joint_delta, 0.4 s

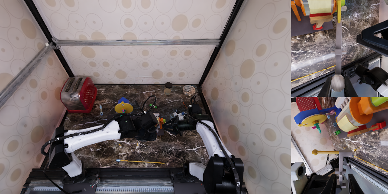R joints -4 69 48 -57 -58 30, 218 -174 192, 15 86 -49, -36 -42 -84, 19. L joints -69 99 87 -46 1 -62, 158 -103 199, 16 -49 -85, -14 -87 48, 21. Camera -127 -56 885, 64 -1 -77, -1 -100 0

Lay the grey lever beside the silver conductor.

R497497499497498489501 L500494498495496499489
